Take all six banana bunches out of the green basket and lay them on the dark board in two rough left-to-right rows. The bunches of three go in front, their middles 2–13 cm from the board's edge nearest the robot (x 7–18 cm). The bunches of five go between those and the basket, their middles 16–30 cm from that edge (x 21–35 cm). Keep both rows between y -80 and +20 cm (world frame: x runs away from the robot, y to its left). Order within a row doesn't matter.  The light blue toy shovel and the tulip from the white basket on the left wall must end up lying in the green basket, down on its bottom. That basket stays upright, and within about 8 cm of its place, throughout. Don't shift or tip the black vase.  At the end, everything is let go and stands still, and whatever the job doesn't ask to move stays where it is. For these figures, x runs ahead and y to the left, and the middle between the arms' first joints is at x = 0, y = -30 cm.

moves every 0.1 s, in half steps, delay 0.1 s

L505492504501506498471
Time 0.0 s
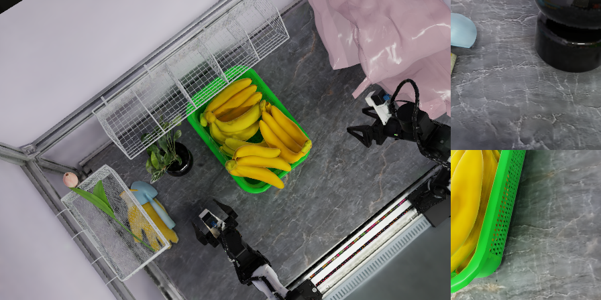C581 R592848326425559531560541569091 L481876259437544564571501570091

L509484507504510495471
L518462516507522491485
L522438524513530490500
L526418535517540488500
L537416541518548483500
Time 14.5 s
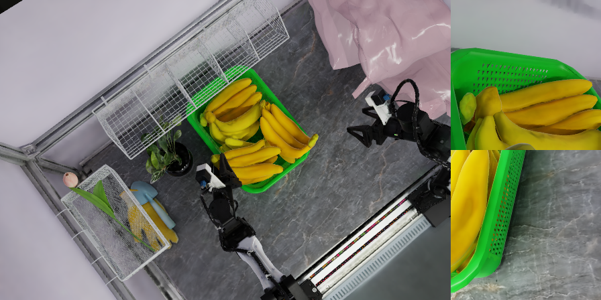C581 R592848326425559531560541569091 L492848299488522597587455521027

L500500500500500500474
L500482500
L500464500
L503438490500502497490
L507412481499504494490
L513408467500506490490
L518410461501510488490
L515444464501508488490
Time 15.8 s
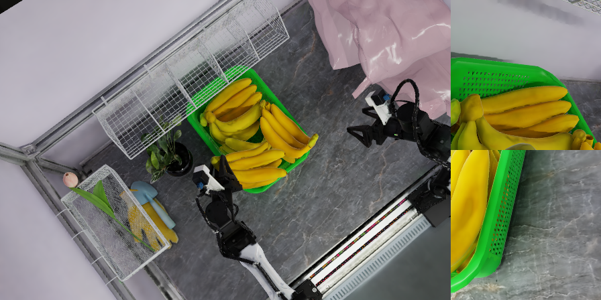C581 R592848326425559531560541569091 L493836296492525597585451520027

L507478491
L505482491
L502490494
hold
L500506500
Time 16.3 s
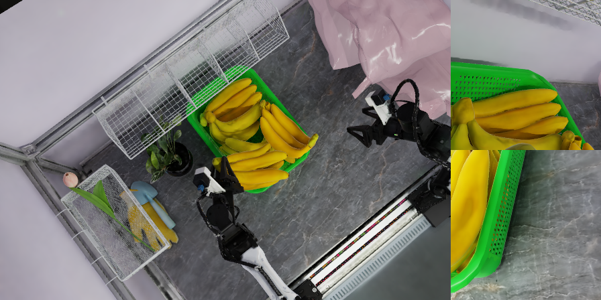C581 R592848326425559531560541569091 L494833295494523597585450517027

L500506500
L499504502
L499504502
L500504500
L500504500
L499504502
L499504502
L500504500
L500504500
L500504500
L500504500
L500504500
L500504500
L500504500
L499514482500498497490
L498522460
L496526439501494496490
L497508429505494496490
L501496427511496499490
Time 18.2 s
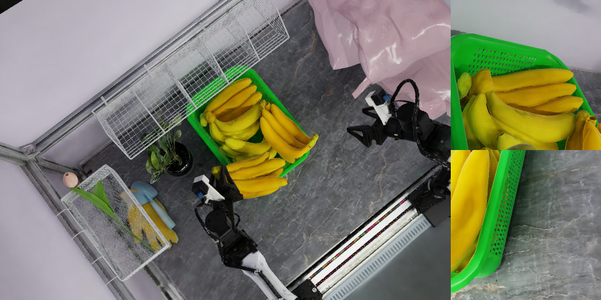C581 R592848326425559531560541569091 L493842286490529595581447524027

L504496430511498499490
L504504430511500499490
L503508431510500497490
L503510431511500496490
L504510432511500496490
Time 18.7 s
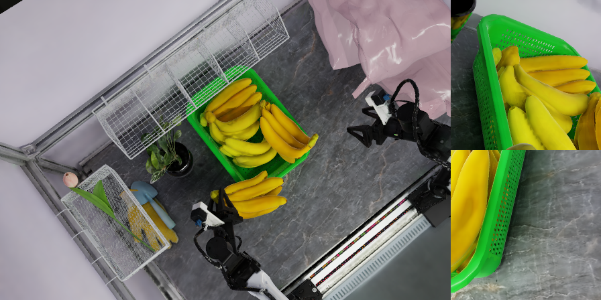C581 R592848326425559531560541569091 L492847270486527595577442528027

L505510435511500496490
L505512435508500496490
L502516436508498496490
L502520436508498496490
L498526440509496495490
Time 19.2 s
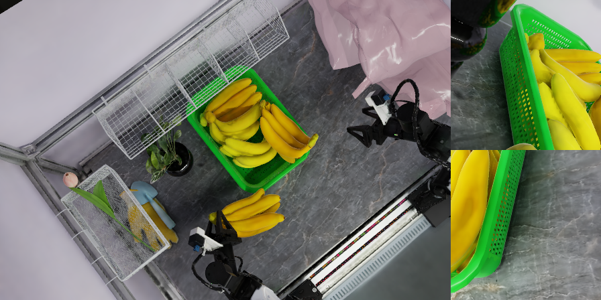C581 R592848326425559531560541569091 L491854255480526594571437532027

L494530442508496493490
L486534459509492492490
L479540471509490492490
L481548488509492492490
L482544491508492493490
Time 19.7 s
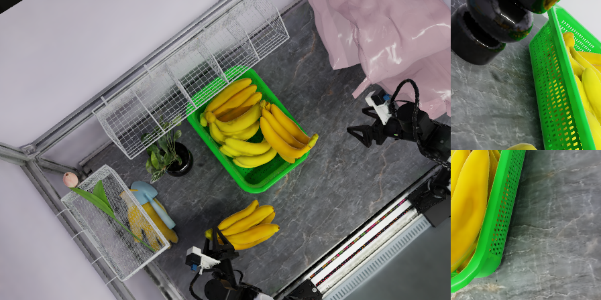C581 R592848326425559531560541569091 L488865245474527593561430537026

L485530496507494501490
L484520498506496505490
L486516499505496506490
L488516499506496505490
L491514498504498505490
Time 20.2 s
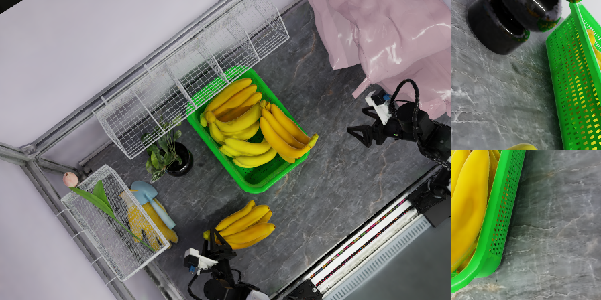C581 R592848326425559531560541569091 L486872245472525593559428537026

L492512497504498505490
L494510498
L494512498
L496516499
L496516499
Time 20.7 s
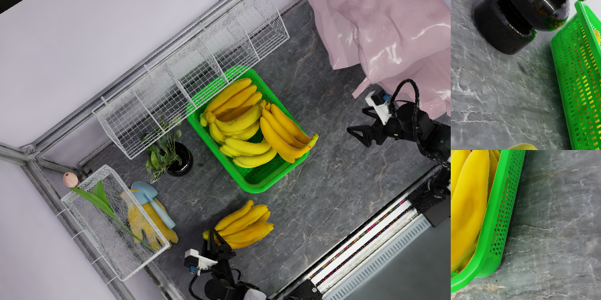C581 R592848326425559531560541569091 L486875245471524593559429537026

L498512499
L498506499
L500504497
L498504499
L500506497
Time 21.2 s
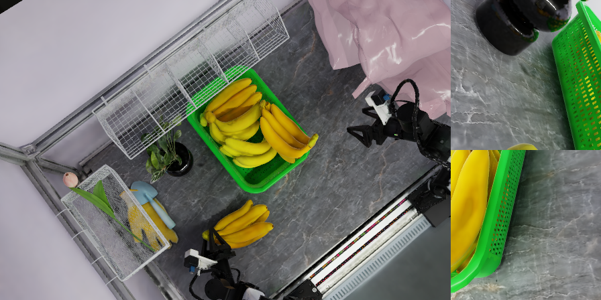C581 R592848326425559531560541569091 L485875245471523593560429536026

L500506497
L500506497
L500506497
L501506498
L501506498
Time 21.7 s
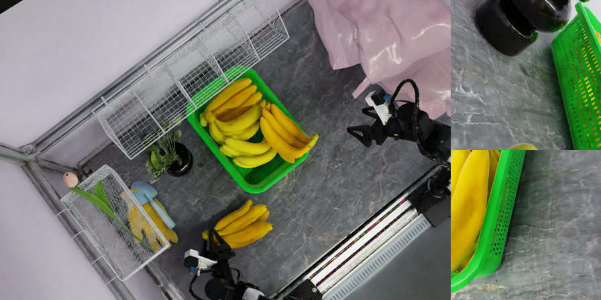C581 R592848326425559531560541569091 L485875245471522593560428536026

L501506498
L500506497
L498506499
L501506498
L500506497
L501506498
L501506498
L501506498
L501506498
L501506498
L501506498498500499537
L500504500498500499537
L502504501500500497529
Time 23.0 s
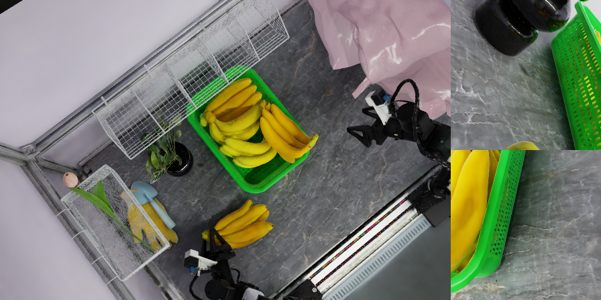C581 R592848326425559531560541569091 L485877244471524592560429538061

L499492504
L498486506
L499486504
L499486504
L505482484
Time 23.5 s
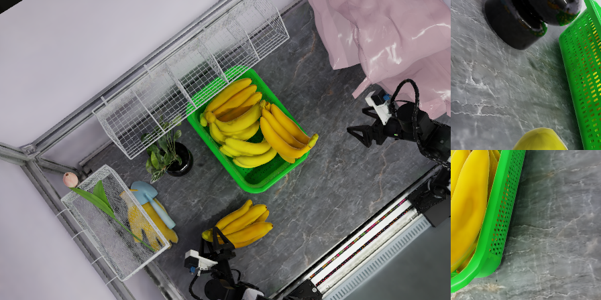C581 R592848326425559531560541569091 L485878244471525592559428538061

L512478461
L524466440499502504500
L539462434496504505500
L558434464487508510500
L573420493480508510500
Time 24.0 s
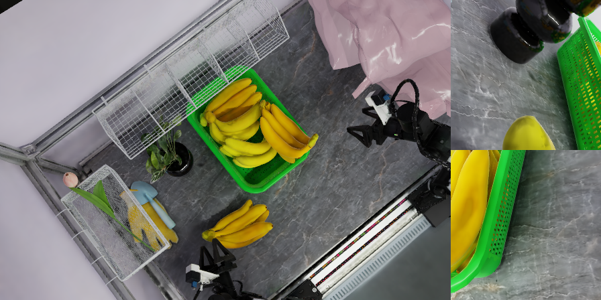C581 R592848326425559531560541569091 L486867233464522591562433541061

L583410521474510510500
L575412530468504508500
L569444538466506502500
L563470539464508500500
L555492540466512502500
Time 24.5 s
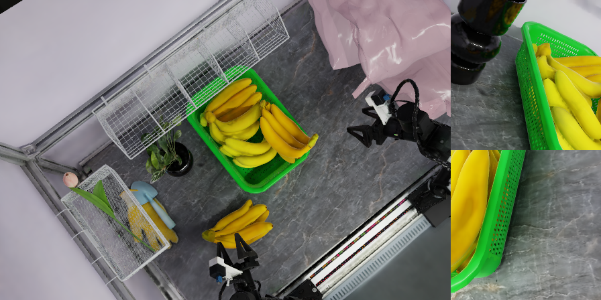C581 R592848326425559531560541569091 L503842242471525592579451538061

L549496541470514507500
L548490542473520515500
L547482547478524518500
L546478551480528523500
L548476555482530524500
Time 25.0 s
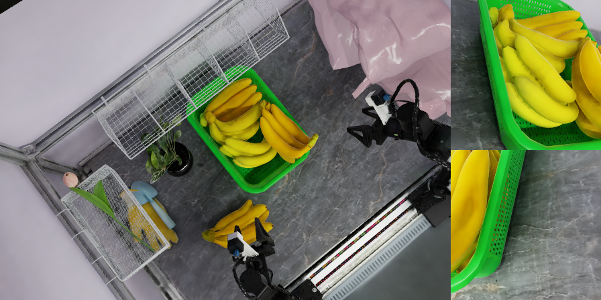C581 R592848326425559531560541569091 L515840253485538591587461530061

L549476558483534525500
L549478558486536525500
L549482558486536525500
L553478559489540524500
L554478562489542524500
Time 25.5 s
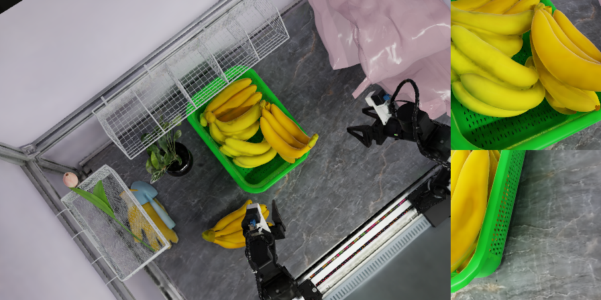C581 R592848326425559531560541569091 L526838267504547588596474509061

L554482562489544524500
L556486561489544524500
L558488560490546523500
L559488558488546521500
L560490556490548520500
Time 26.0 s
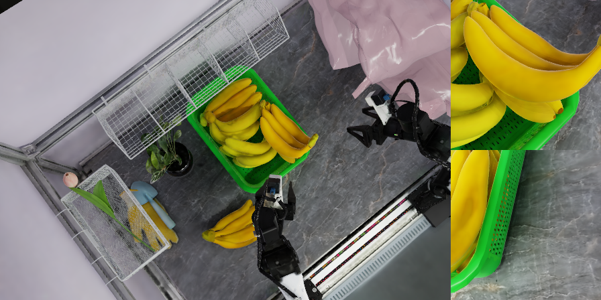C581 R592848326425559531560541569091 L537835282522555580598485483061

L559492551489546517500
L557494541491542515500
L540496521493530509500
L535496514494526508500
L533496513494526505500
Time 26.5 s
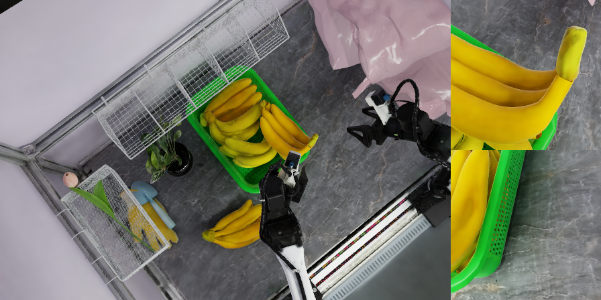C581 R592848326425559531560541569091 L544835291533562571593492464061

L530494513496522505500
L530498510495520504500
L528498506495518504500
L522494507497516500500
L522494507497514500500
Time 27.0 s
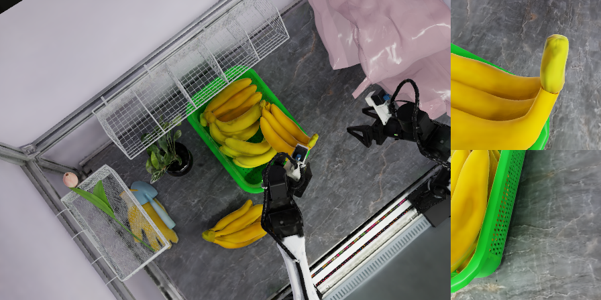C581 R592848326425559531560541569091 L548834295537565567589495455061

L521496506497514500500
L519496505497512500500
L519496505497514500500
L522496504497514500500
L524494508497516500500
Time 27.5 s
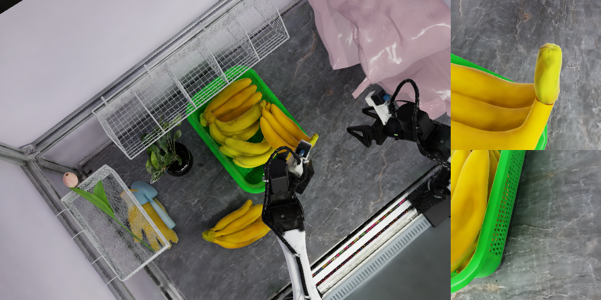C581 R592848326425559531560541569091 L549834297539566564588495452061

L525494510497516500500
L520496503497512500500
L517498498498510499500
L512498494498508499500
L511496496498508499500
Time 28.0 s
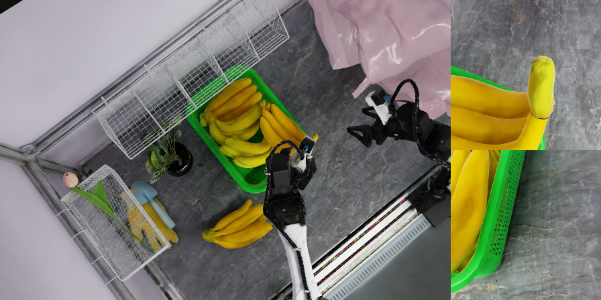C581 R592848326425559531560541569091 L551834299540567562586496449061

L511496496498506499500
L511496496500506497500
L510496497500506497500
L508498499
L506498499
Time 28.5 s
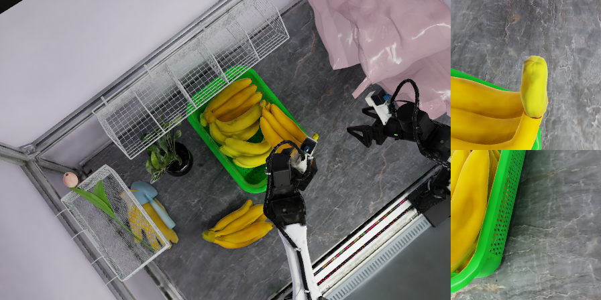C581 R592848326425559531560541569091 L552834298542567561584495446061

hold
hold
hold
hold
L509514515
L518528526
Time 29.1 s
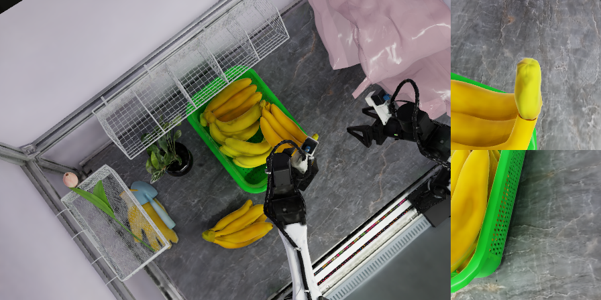C581 R592848326425559531560541569091 L553834298543567560584495446061

L525540540
L523548548
L516548545500492503500
L510544543500492503500
L505536536502490504500
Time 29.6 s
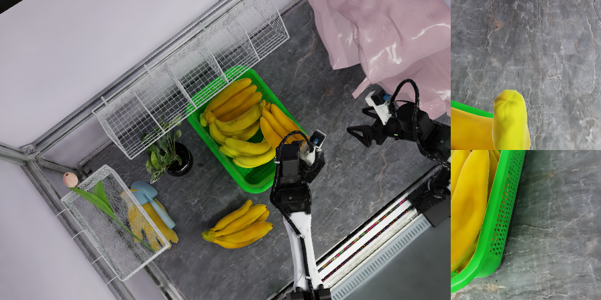C581 R592848326425559531560541569091 L560841304546567558581494442061

L502530534503490502500
L501526528502490501500
L499524524502492501500
L498526522499492502500
L497524520500492503500
